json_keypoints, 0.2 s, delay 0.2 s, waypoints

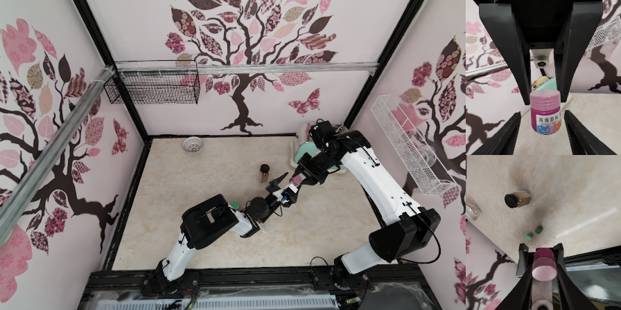R 283 -167 252, 12 36 -93, -62 -70 -35, 34. L 297 -153 213, 64 -73 25, -63 -68 -39, 61. Camera -125 74 890, 64 -1 -77, -2 -100 -1
{"right": {"points": [268.7, -209.9, 363.1, 299.8, -147.8, 261.5, 266.3, -185.9, 242.5]}, "left": {"points": [220.6, -65.4, 182.8, 271.7, -180.4, 196.9, 322.3, -125.6, 228.2]}}

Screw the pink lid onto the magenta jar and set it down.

{"right": {"points": [271.2, -210.7, 362.7, 298.3, -153.2, 259.0, 274.3, -181.8, 244.6]}, "left": {"points": [205.1, -50.2, 185.4, 254.3, -166.1, 200.1, 306.7, -110.9, 230.9]}}
